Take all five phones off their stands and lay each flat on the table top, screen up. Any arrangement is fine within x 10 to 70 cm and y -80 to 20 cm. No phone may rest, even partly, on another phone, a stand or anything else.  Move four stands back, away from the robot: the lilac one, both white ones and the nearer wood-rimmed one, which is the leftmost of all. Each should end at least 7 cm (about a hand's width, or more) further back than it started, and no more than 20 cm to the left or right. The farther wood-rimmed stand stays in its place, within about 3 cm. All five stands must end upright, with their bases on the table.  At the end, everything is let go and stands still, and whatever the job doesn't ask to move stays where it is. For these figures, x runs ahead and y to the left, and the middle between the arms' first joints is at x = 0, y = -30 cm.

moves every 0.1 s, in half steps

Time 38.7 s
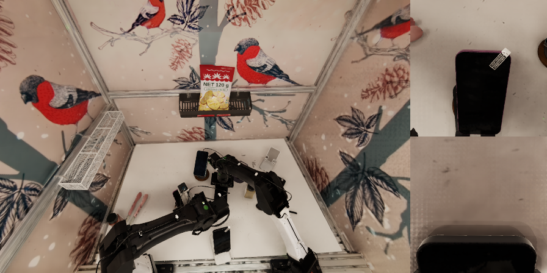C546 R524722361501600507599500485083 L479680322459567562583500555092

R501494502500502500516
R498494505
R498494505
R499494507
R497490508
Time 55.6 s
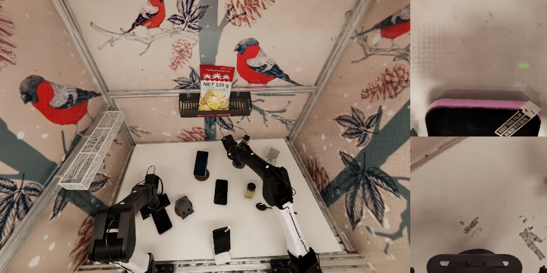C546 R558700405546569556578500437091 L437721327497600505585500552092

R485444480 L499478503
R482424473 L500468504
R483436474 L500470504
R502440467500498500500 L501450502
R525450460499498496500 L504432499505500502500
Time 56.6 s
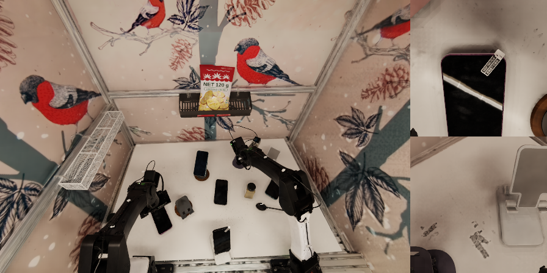C546 R571690393551564557577496436091 L441703324495599513586498551092

R558468498532498487500 L534452462517494517500
R571470482532498483500 L547444455525494520500
R575464487531498485500 L552448453528490521500
R578458501530500488500 L549458455529486525500
R562460509527500491500 L538474465524482523500
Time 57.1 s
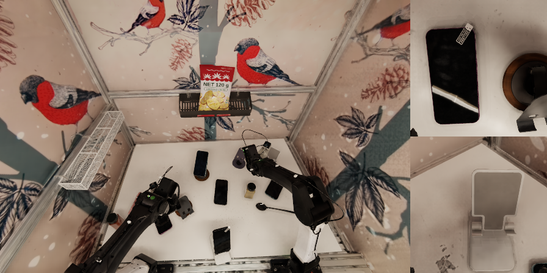C546 R586690388557552564576497435091 L455692317487595530589497546092

R549468510521498494500 L538480476529480525500
R541474510516496496500 L542480485536478526500
R529478508512494497500 L534482493533480523500
R514480507511494500500 L541484505537480522500
R500482506507494501500 L540478518541478520500
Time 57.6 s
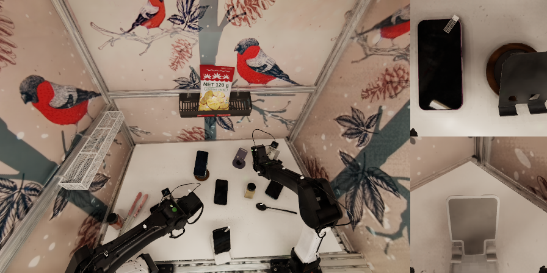C546 R595688388560546566575498434091 L467692313474587542587502549092

R491486506506492504500 L543476521540484518500
R491488504505494502500 L537480522538486515500
R493490503505494502500 L526482522536486514500
R493490503506494504500 L522482521531490513500
R493492503503494503500 L521484520527492513500
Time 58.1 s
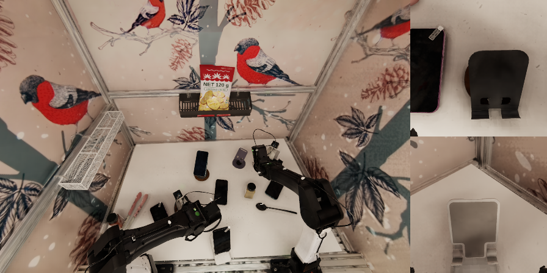C546 R594687388559545567575499434091 L476692316465577553585502553092

R493494503503496503500 L510482515521494509500
R494498502 L507482512519496510500
L506484510517498510500
L509486511517500510500
L511488511515500511500
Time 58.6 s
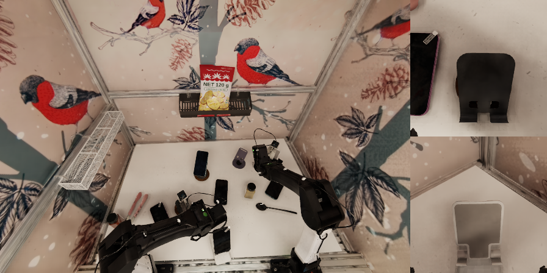C546 R594686389557545568576501435091 L479692317462573557583501555092

L511488511517500510500
L508486510515500509500
L501486508512502508500
L497484508511502506500
L496484506509502507500
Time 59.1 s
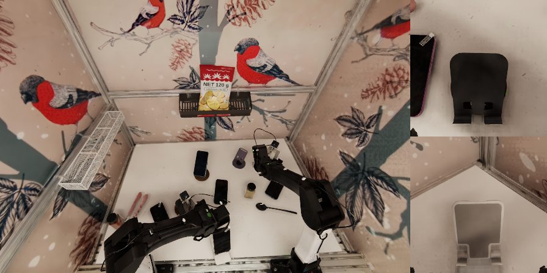C546 R594686389557545568576501435091 L481692318460571559583500556092

L498484505509502507500
L498484505509502507500
L497486503507502506500
L496492501504500505500
L496496500
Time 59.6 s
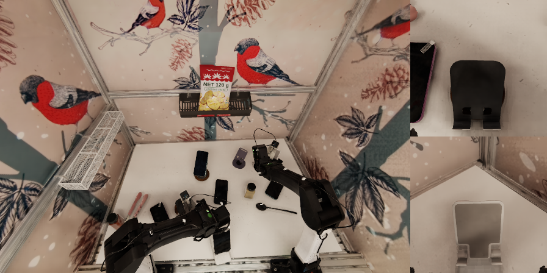C546 R594686389557545568576501436091 L480691319459567562583500555092

hold
hold
hold
hold
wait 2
R517520517496498501500 L489524515
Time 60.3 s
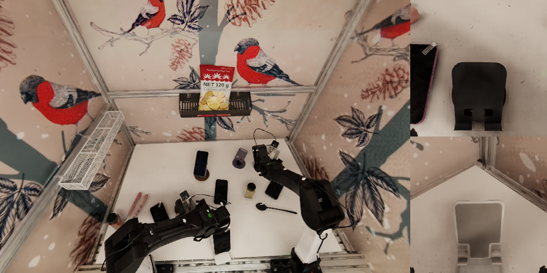C546 R594686389557545569577501436092 L480690319459567562583500555092

R532540532494498502500 L477544529499502498500
R544552549494498502500 L469562541
R545562559494498502500 L467560546
R531554556494496502500 L483542543502506495500
R520534555501494502500 L493532542503508492500
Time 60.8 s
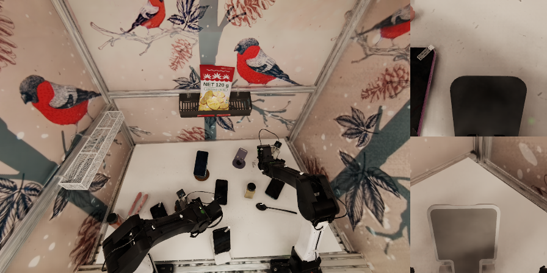C546 R602695394558549566576498435092 L474700325457567560583503556092

R516518552505494502500 L495528536504506494500
R514516550505496502500 L493526531504504494500
R513518542 L495522526504504494500
R515520537 L493522520
R513520533 L492522518
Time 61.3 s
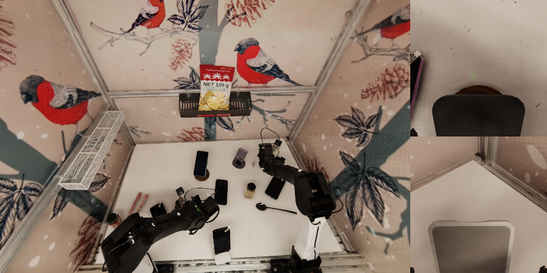C546 R604696399556548567577499436092 L473703329459567562584500554092

R513520533 L492520516
R511518532 L493520514
R513518532 L492522512
R513518532 L490522513
R511516528 L490520508
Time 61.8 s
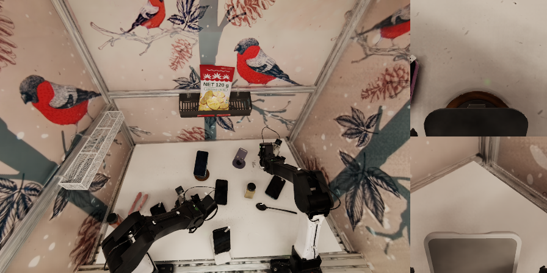C546 R605698401556549567577499436092 L472705331460567563584500554092

R508514525 L494516507
R505514522 L497514503
R504512520 L496514501
R504514520 L494512500
R504514520 L494512500
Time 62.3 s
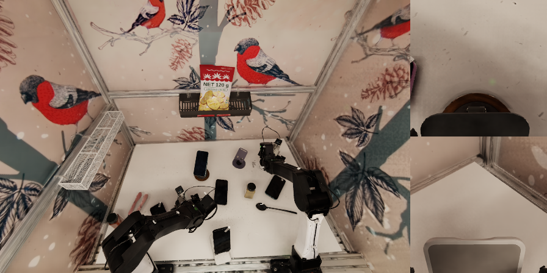C546 R606698402556548567577500436092 L472705332460567563584500554092

R504512516 L496510500
R504506509 L501506502
R501500504 L503504501
R499496503
hold
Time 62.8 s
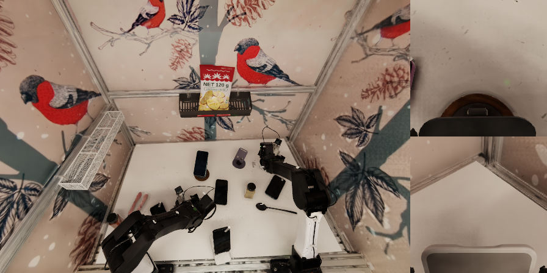C546 R606700404555548568577500437092 L471707332460567563584500554092

hold
hold
hold
R500500500500500500460 L499498498500500500461
R500500500500500500460 L500498500500500500461
